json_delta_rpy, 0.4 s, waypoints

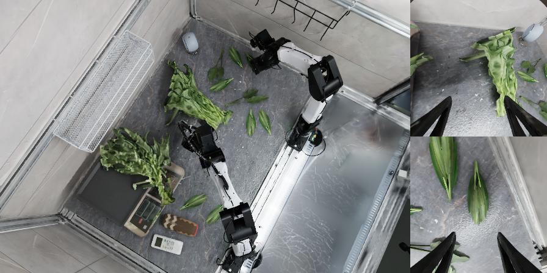R 320 -466 62, 16 -10 -98, -52 -85 0, 71. L 426 -22 128, 65 -30 -70, -19 -95 24, 90. Camera 235 199 1312, 11 -19 -98, -86 -50 0

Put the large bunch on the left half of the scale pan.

{"right": {"position": {"x": -0.1, "y": 0.2, "z": 0.0}, "grip": 0.73}, "left": {"position": {"x": 27.9, "y": -68.0, "z": -29.4}, "rotation": {"roll": -11.3, "pitch": -7.1, "yaw": 8.2}, "grip": 0.94}}
